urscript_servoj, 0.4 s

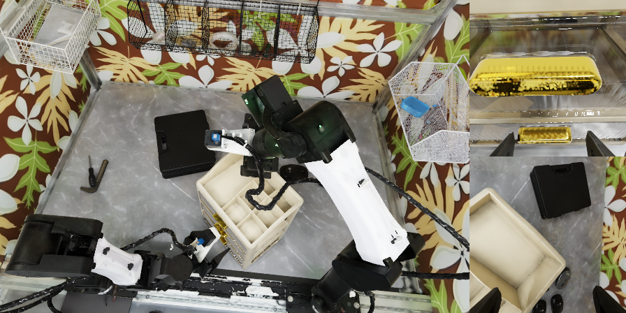R joints 45 96 127 -89 1 -53, 253 -57 351, 38 36 -85, 91 2 41, 80. L joints -86 90 12 52 -37 -16, 123 -4 62, 65 -67 -36, -72 -69 0, 66. Camera -91 -46 887, 52 2 -86, 9 -100 3
servoj([0.7770, 1.6742, 2.2205, -1.5606, 0.0165, -0.9195]) # right
rq_move(42) # right
servoj([-1.4934, 1.5625, 0.2012, 0.9128, -0.6464, -0.2706]) # left
rq_move(79) # left

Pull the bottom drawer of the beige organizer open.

servoj([-1.4743, 1.5313, 0.1987, 0.8878, -0.6313, -0.2600]) # left
rq_move(78) # left
